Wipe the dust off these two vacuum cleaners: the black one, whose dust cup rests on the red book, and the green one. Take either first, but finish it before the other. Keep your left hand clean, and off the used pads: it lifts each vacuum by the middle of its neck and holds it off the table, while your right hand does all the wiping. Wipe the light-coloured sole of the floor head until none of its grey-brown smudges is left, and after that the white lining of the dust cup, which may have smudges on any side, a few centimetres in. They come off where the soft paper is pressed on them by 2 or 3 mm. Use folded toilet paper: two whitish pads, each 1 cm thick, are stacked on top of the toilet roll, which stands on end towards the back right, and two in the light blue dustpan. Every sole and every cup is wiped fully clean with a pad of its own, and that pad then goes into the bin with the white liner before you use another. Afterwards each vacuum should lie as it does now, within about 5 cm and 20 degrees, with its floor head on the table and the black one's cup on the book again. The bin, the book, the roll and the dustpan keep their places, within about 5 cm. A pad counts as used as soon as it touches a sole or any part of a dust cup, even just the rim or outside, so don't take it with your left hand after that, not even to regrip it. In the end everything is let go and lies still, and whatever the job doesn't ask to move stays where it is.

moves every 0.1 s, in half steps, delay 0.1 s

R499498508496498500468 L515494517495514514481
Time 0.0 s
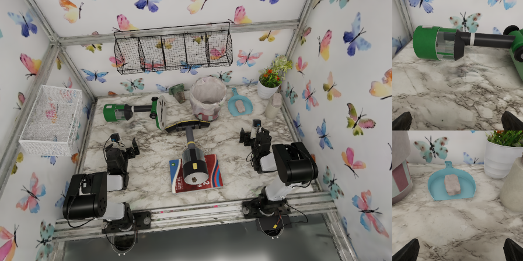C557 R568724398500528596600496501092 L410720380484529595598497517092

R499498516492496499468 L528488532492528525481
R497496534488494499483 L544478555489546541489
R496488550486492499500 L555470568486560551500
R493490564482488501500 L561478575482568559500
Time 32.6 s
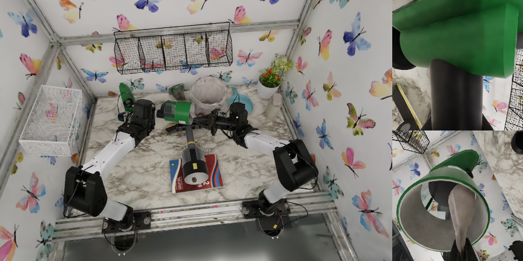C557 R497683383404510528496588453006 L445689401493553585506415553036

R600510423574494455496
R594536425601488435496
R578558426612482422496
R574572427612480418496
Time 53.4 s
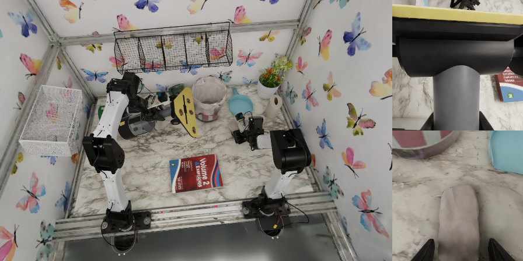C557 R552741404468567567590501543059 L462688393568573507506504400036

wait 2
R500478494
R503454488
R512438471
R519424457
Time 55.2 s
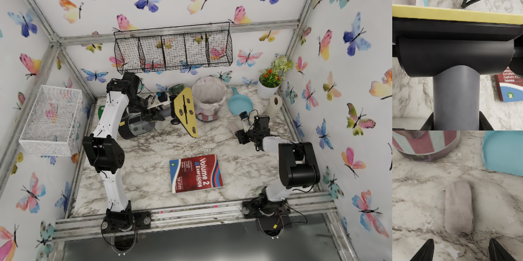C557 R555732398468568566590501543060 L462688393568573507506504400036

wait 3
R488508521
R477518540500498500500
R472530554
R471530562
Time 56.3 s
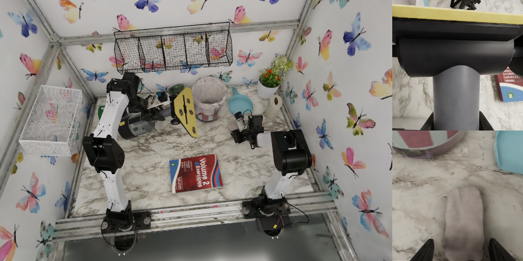C557 R551740404466570563589502545060 L462688393568573507506504400036

R498496524506504500500
R498498520
R499500518
R499500518
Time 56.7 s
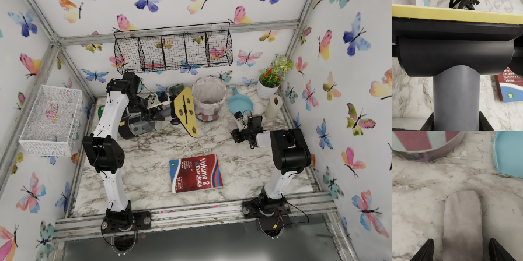C557 R550740405466568565589501545060 L462688393568573507506504400036

R497500516504502500460
R497496512504502500460
R499496508502502500460
R500498504500500500479
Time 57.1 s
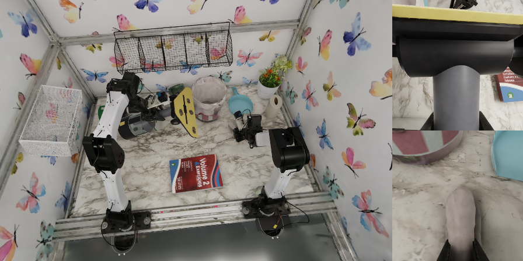C557 R550740406467568566590501544016 L462688393568573507506504400036

R500500502500500500492
hold
R500504496
R500504496
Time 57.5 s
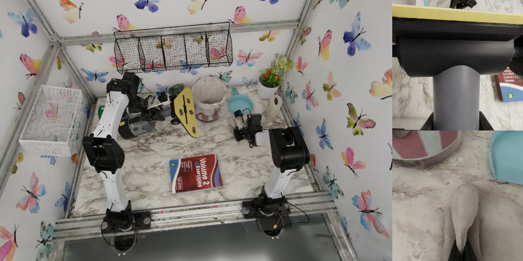C557 R550740407467567567590501544006 L462688393568573507506504400036

R502474494
R503444490
R493406483500486502496
R483372481504474506496
R460354467503450514496
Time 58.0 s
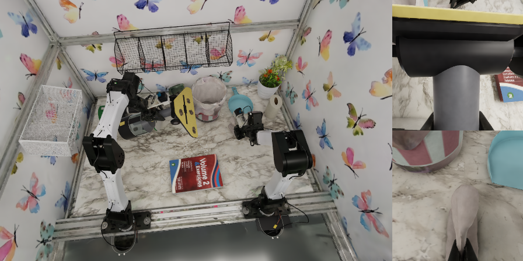C557 R550732407466567566589501545006 L462688393568573507506504400036

R444356448499430518496
R429360432493418519496
R418358422490412521496
R412356415490412521496
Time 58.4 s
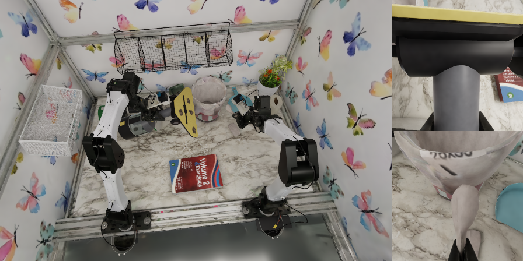C557 R542706407444559557573503569006 L462688393568573507506504400036

R412358413488414521496
R418384418485424519496
R424404420481434517496
R449450426479454512496
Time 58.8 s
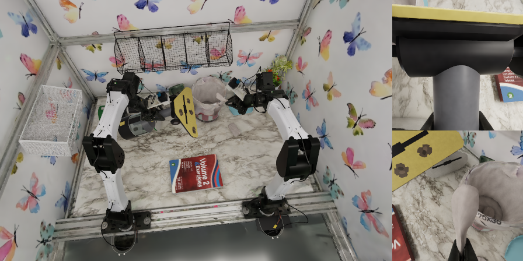C557 R530680403422552535542502591006 L462688393568573507506504400036

R473482438479472510496
R490506449479484506496
R495506464483490507496
R496504472488492505496
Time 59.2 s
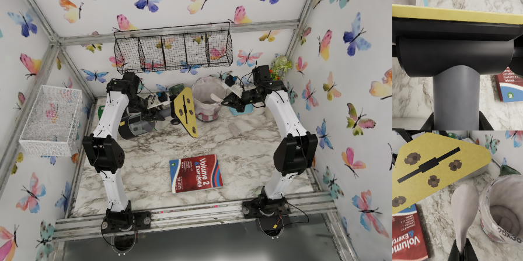C557 R526675398417552522530508595006 L462688393568573507506504400036

R496500476492492505496
R497500482494494506496
R497500488496496504496
R498500494
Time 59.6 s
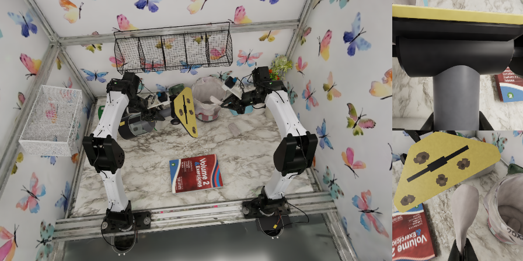C557 R525675395416551517527512596006 L462688393568573507506504400036

hold
hold
hold
hold
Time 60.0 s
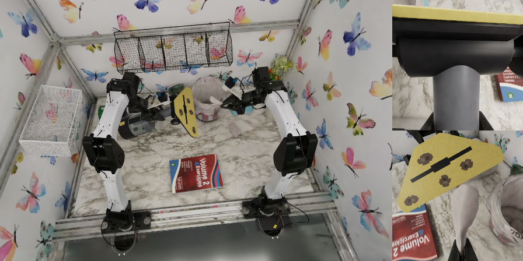C557 R525675394415550516526513596006 L462688393568573507506504400036

R473502486498500496496
R446502470498500494496
R402502444497500490496
R377494431499504484496
R378486437503508484496
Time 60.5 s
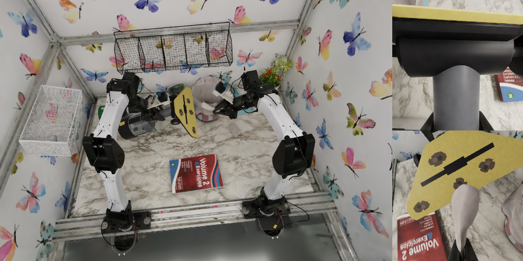C557 R514678387416554508520517596006 L462688393568573507506504400036

R393488454505514486496
R425512490505520490496
R447532516505522492496
R475530542508520497496
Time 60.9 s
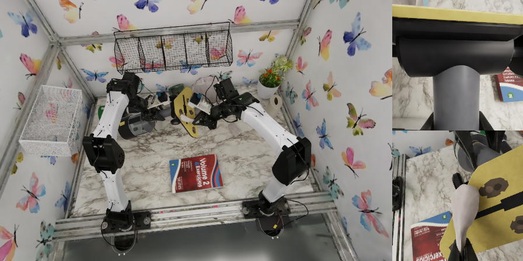C557 R494679375419559504517517597006 L462688393568573507506504400036

R490520555510518499496
R499516562508514499496
R507518565506512498496
R515516573506510498496 L504498498
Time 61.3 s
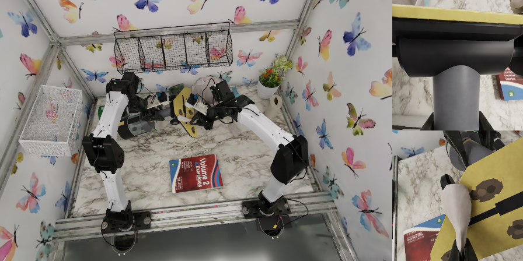C557 R492683379420559508522517596006 L461688394566574508507504400036

R520512580508508499496 L506496496
R525514592510506497496 L506496496
R531520599508504497496 L506496496
R530520586506504494496 L506496496
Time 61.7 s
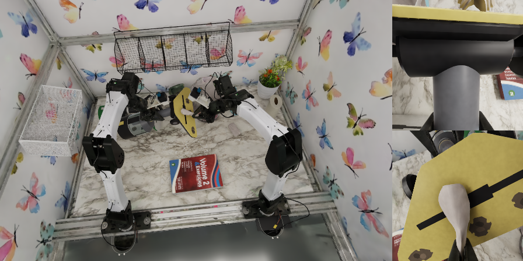C557 R495684390419558511524516596006 L461688394566574508507505400036

R525520568504502494496 L506496496
R519518538 L506496496
R516516521 L506496496
R515520487 L506498496
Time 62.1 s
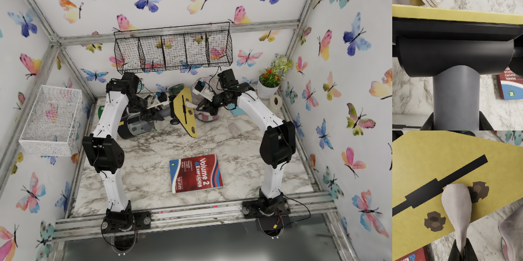C557 R499687400420558512525515596006 L461688394566574508507504400036

R517524463 L506496498
R518528445 L504496498
R517518439 L506496502
R512512449504504496496 L506496504
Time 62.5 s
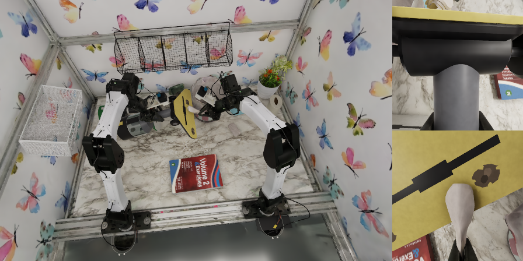C557 R502691395420559511525516596006 L461689393566575506507502400036

R507510456506504496496 L504496504
R505510460504504496496 L504498504
R503512460504504496496 L502498504
R505518440502504496496
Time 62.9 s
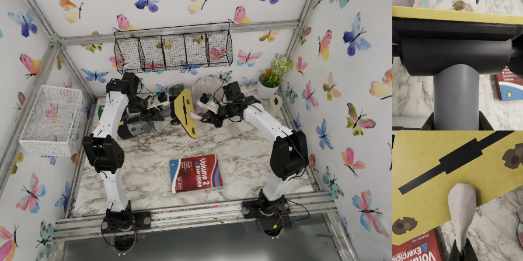C557 R504692387419558511525515596006 L462688393567574507506503400036

R508520422502504496496
R508520416502502494496
R508518424502504494496
R508516444504504496496
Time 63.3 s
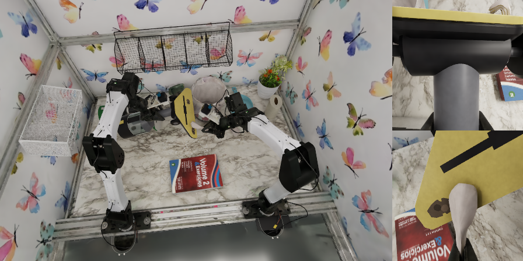C557 R505694374419558511524515596006 L462688394567573508506505400036

R507518456502506496496
R509514465502506496496 L498500496
R511512467502506494496 L498500496
R532484476502506496496 L498500496
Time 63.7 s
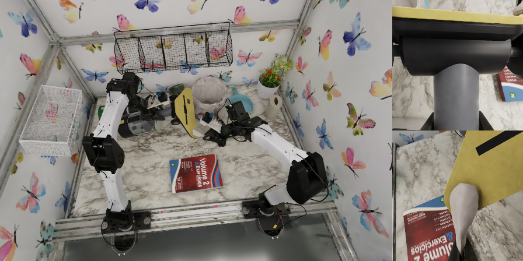C557 R506696366419558510523515596006 L462688394568573508505506400036

R553456490502506496496 L498500496
R567436541504506500496 L494502498
R570420587508504507496 L490506499500500506490
R563416621509500513496 L488508501501500510490
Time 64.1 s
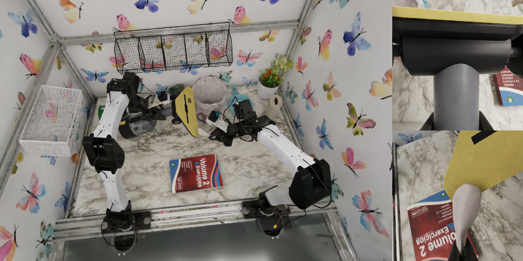C557 R514690368420559513527515595006 L464687394570571507506504400036

R557432627505496512496 L488508501501500510490
R544446602503494512496 L488508501501500510490
R534450579503492510496 L488508503501500510490
R518464533503492508496 L490506505503500508490
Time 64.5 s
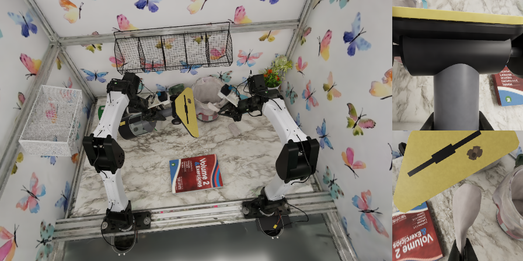C557 R523681391417553517529514595006 L463687393570572506506502400036

R508476507502494504496 L492504505504500506490
R501488490 L494506506
R500488494 L496504504
R500488498 L498502504
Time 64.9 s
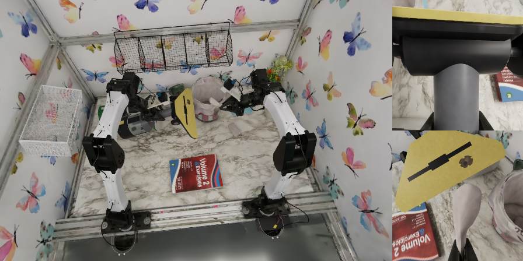C557 R525678394416552515526515595006 L462688393567574507506504400036

R500486500
R500488502
R502492500
R500494500
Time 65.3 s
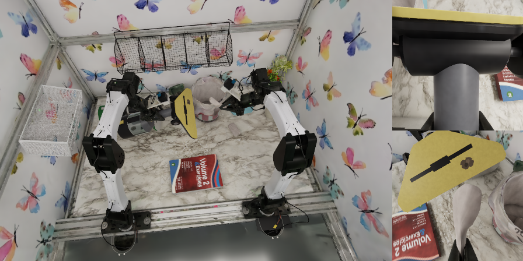C557 R525677394415551515526515595006 L462688393567574507506504400036

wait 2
R477504514
R454510527498498498496
R418520552498500494496
R390536572495500490496
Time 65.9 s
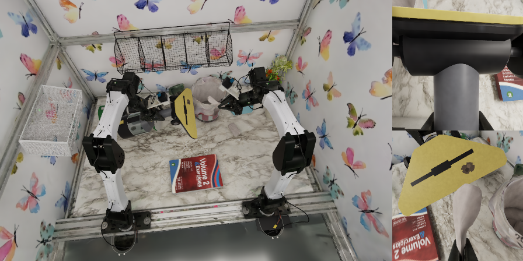C557 R521676395415551514524514596006 L462688393567574507506504400036

R398550571495506488496
R419554564497510490496
R445554544499512492496
R455548535502512494496
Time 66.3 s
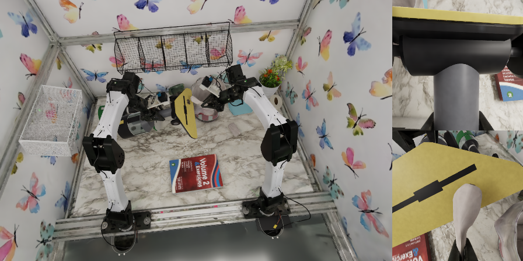C557 R504683402416554508520517596006 L462688393567574507506504400036

R473540518504510496496
R486540499502508496496
R497536484500508494496
R502518474504508494496
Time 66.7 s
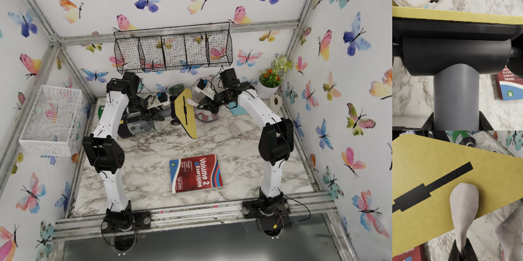C557 R500688403417554510523518596006 L462688393566575507506504400036

R507506466504506494496 L506498500
R509504467504506496496 L506498500
R532484476502506496496 L506498500
R553464484504506498496 L504498498
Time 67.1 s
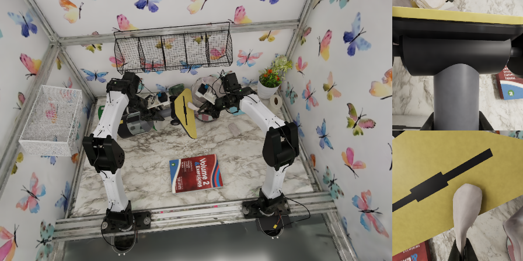C557 R501689397417555510523517596006 L462688394566575508506505400036

R591452487506506504496
R623448485507506513496
R620456481509502515496 L498504498
R598474471505496514496 L498504498
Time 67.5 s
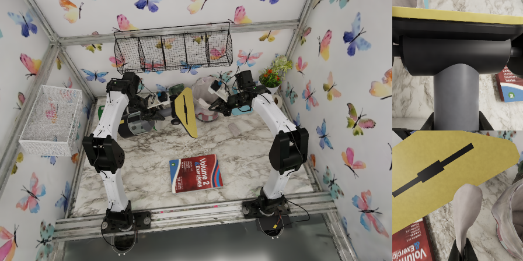C557 R516682398416552517529516594006 L463687394568573508505505400036

R548494470501492510496 L498504498
R514506471498490506496 L500504498
R496508476498492504496 L498504498
R495506482 L498504498
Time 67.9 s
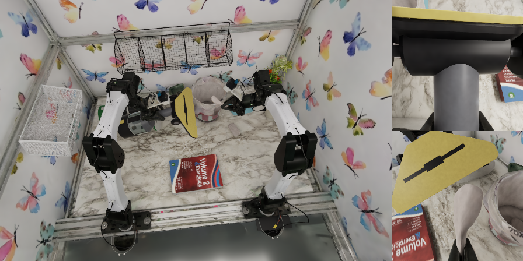C557 R526679396414547518528515595006 L463687394568573508505505400036

R497506486 L498504498
R497506488 L500504498
R499504490 L500504498
R499500492
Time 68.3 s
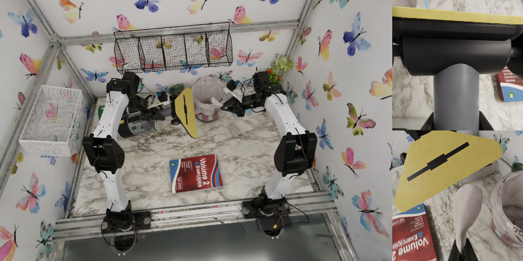C557 R526680395413547516526516595006 L463687394568573507505505400036

R498498496
hold
hold
hold
